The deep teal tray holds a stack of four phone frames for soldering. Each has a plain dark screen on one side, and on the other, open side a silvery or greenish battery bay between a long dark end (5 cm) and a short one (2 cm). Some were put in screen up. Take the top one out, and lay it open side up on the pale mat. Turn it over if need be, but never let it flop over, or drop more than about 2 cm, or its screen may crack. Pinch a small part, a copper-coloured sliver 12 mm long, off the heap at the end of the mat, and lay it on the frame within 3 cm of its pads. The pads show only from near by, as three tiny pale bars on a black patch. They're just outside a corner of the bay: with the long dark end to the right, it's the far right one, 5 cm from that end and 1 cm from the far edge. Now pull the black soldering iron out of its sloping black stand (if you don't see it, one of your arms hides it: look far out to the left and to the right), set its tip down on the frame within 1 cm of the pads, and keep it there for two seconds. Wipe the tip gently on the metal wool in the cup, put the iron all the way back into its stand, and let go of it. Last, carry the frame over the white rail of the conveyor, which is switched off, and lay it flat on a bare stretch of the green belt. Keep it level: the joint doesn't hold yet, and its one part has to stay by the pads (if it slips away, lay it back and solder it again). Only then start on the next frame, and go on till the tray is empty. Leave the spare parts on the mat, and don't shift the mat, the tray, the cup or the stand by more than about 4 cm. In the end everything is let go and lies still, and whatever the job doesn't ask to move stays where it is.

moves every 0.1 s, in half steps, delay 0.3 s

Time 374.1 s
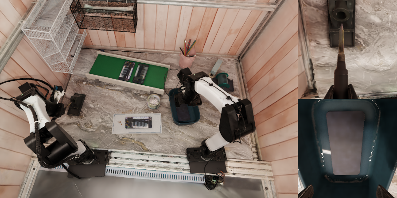C562 R550714352500600499600500506087 L385705343502597523599501488019

L499524526498492496490
L499520520498492498490
L498518518498494498490
L500516516498494498490
L500518518498494498490
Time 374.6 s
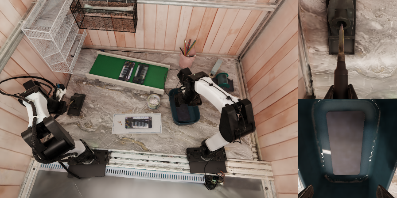C562 R550714353500600499600500506087 L386708348503597522599500489019

L500516514498494498490
L500516512498494498490
L500518514
L502520516
L502518514
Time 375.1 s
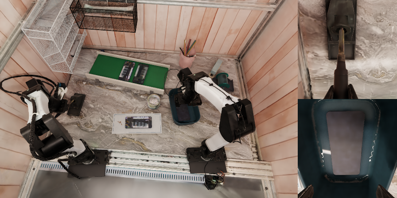C562 R550714353500600499600500506087 L386710350503597523599500489019

L500518514
L500516514
L500518512
L500516514
L500516512
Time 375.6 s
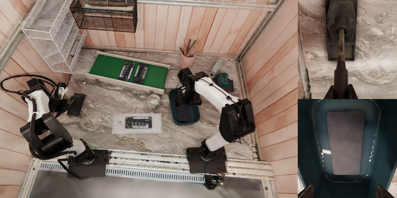C562 R550714353500600499600500506087 L386710351503598522600499491019

L500514512
L500506500
L501502494
L501502494
L501500494
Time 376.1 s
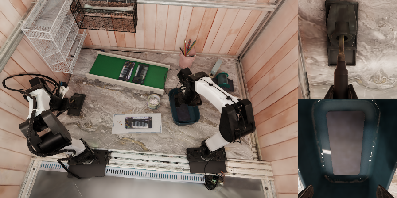C562 R550714353500600499600500506087 L386712353503598522600499490019

L501500494
L501500492
L501500494
L501498494
L501498496
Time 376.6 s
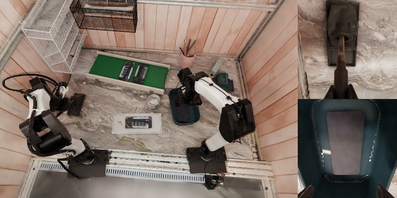C562 R550714353500600499600500506087 L386713353503597522600499492019

L501498496
L503504506
L502510516
L501516524500500498490
L500522530
L498524534
L498522534
L498516529
L495512527
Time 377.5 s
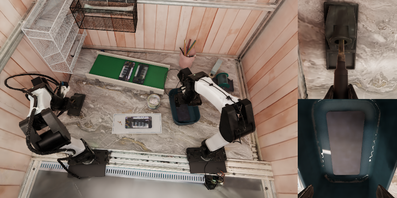C562 R550714353500600499600500506087 L387715355504598522600498491019

L497512527
L497516527500498498490
L499516524
L497516525
L499512522
